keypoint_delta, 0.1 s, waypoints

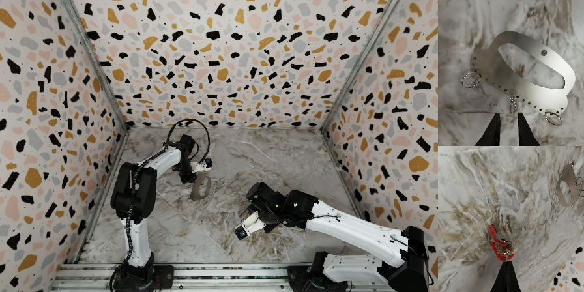R 135 725 289, -26 92 31, -54 -40 74, 2. L -112 826 496, 18 98 9, 36 2 -93, 20. Camera 875, 1 76 64, 100 -2 0

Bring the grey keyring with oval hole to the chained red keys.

R500499501498499502503503495 L498515497505499491502502499
